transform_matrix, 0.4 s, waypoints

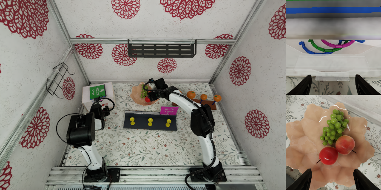R 512 -6 124, 55 33 -77, 52 -86 0, 71. L 439 389 50, 84 21 -50, 24 -97 1, 73. Camera -115 75 894, 63 -1 -78, 0 -100 0
right matrix: 0.658 0.517 0.547 0.512 0.401 -0.856 0.327 -0.006 0.637 0.004 -0.771 0.124; gripper: 0.071
left matrix: 0.479 0.245 0.843 0.439 0.126 -0.970 0.210 0.389 0.869 0.006 -0.495 0.050; gripper: 0.073

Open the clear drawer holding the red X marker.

right matrix: 0.660 0.516 0.546 0.512 0.400 -0.857 0.325 -0.006 0.635 0.004 -0.772 0.124; gripper: 0.072
left matrix: 0.488 0.244 0.838 0.439 0.126 -0.970 0.209 0.390 0.864 0.003 -0.504 0.048; gripper: 0.066
